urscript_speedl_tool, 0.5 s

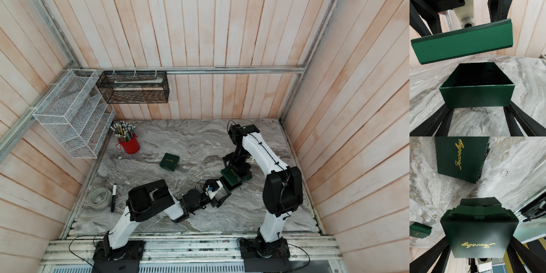R 121 763 393, -16 97 -20, 54 -8 -84, 84. L 82 844 364, 86 9 51, 50 9 -86, 79. Camera 913, -1 78 63, 100 1 0

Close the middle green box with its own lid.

speedl(in_tool([0.008, -0.004, 0.039, 0.00, -0.02, 0.00]), a=5) # right
rq_move(34) # right
speedl(in_tool([0.000, 0.000, 0.000, 0.00, 0.00, 0.00]), a=5) # left
rq_move(49) # left
